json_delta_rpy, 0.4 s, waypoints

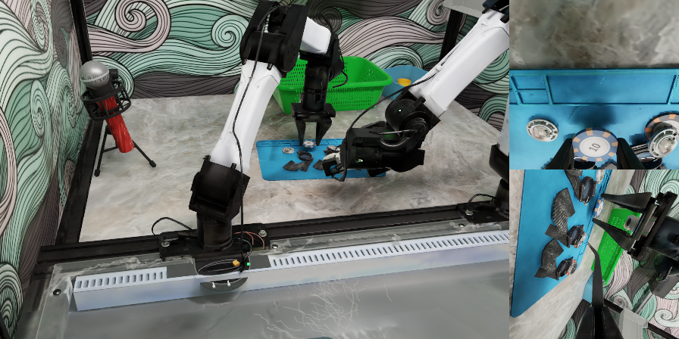R 175 -39 96, 94 -1 -35, 34 30 89, 8. L 328 28 34, -2 3 -100, -11 -99 -3, 38. Camera -662 364 557, 84 -17 -51, -18 -98 2

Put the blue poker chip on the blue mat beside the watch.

{"right": {"position": {"x": -0.6, "y": 0.3, "z": -0.6}, "rotation": {"roll": 0.3, "pitch": 0.4, "yaw": 0.3}, "grip": 0.00}, "left": {"position": {"x": 3.6, "y": -5.4, "z": 4.6}, "rotation": {"roll": -1.4, "pitch": -0.6, "yaw": 0.8}, "grip": 0.35}}
